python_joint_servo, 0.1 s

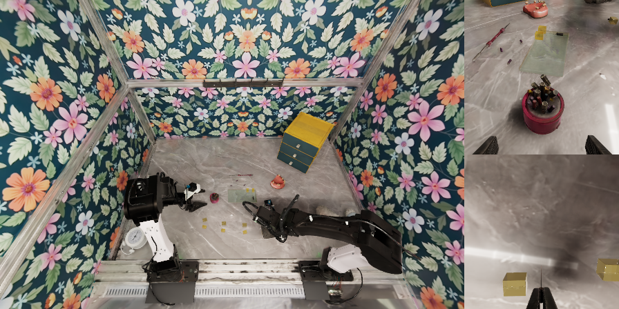R joints 61 83 43 -40 12 51, 155 -101 39, 25 3 -97, 15 -99 1, 3. L joints 11 113 48 -24 71 89, 308 209 43, 19 -92 -35, -98 -21 1, 69. Camera -113 62 906, 63 0 -78, 0 -100 -1
right.servo_j([1.071, 1.453, 0.745, -0.706, 0.210, 0.892])
right.gripper.move(0.003)
left.servo_j([0.198, 1.967, 0.835, -0.424, 1.232, 1.557])
left.gripper.move(0.069)

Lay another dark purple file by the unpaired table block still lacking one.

right.servo_j([1.072, 1.453, 0.745, -0.705, 0.212, 0.893])
right.gripper.move(0.000)
left.servo_j([0.193, 1.963, 0.829, -0.403, 1.228, 1.539])
left.gripper.move(0.070)
